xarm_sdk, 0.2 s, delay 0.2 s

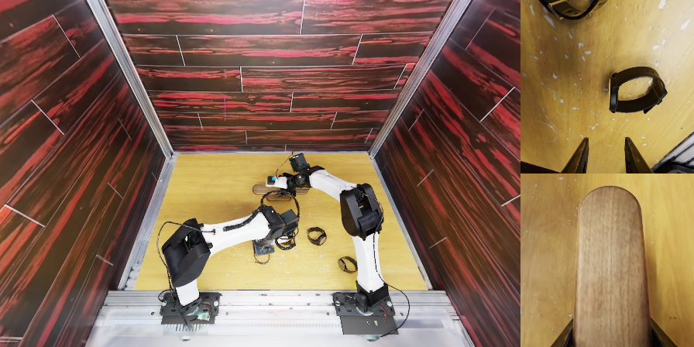R 449 -19 65, 19 61 -77, 97 0 24, 49. L 184 67 91, 14 19 -97, -96 -20 -18, 33. Camera -107 56 889, 62 0 -78, 0 -100 0
right.set_servo_cartesian([448.8, -18.6, 65.0, 163.0, -36.1, 100.1])
right.set_gripper_position(435)
left.set_servo_cartesian([184.4, 66.5, 90.6, -169.6, 9.1, -76.8])
left.set_gripper_position(291)

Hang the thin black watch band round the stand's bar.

right.set_servo_cartesian([448.8, -18.7, 65.0, 163.2, -36.1, 100.0])
right.set_gripper_position(300)
left.set_servo_cartesian([184.2, 56.9, 65.7, -169.3, 9.1, -79.0])
left.set_gripper_position(284)
